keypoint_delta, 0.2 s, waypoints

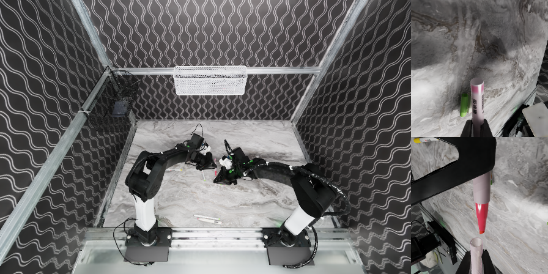R 51 811 372, -72 70 -3, 70 72 0, 10. L 42 813 458, 71 71 1, 71 -71 0, 9. Camera 899, 0 77 63, 100 1 0

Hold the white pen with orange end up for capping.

R502502506509510509495495509 L500501499494506498506494498
